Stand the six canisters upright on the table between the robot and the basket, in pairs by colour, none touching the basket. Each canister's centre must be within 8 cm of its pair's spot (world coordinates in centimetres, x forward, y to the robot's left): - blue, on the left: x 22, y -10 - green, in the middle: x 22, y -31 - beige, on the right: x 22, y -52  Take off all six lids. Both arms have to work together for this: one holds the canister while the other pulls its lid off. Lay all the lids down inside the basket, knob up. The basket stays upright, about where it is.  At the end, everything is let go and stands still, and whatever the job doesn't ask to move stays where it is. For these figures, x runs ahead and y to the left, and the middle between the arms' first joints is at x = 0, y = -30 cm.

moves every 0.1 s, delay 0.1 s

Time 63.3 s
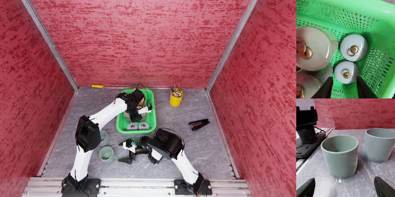C551 R461715318401513492492505600088 L487699369522597511534503406037

R542490498503502499500 L504495529499492491500
R542490498503502499500 L507504528499490491500
R542492498503502499500 L510508528499488491500
R541496498502503498500 L510510525500488492500
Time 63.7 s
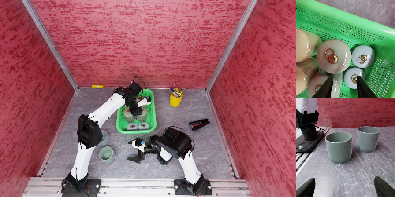C551 R475712319401515498498504600088 L488695379531594516540502409037

R539500497502503497500 L509510524501489493500
R527501495502502498500 L505508518501492495500
R523503495502501497500 L503506513500494496500
R520504496502501497500 L502505510500495497500
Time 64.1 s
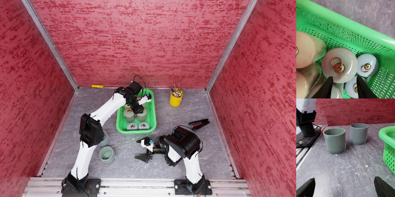C551 R486712321402518504505504600088 L491696383534592519547501412037

R522505497501501497500 L501506509500496498500
R520507497500501497500 L501507508500497499500
R513508494499499497500 L500507507500497499500
R511506492499498497500 L500506506
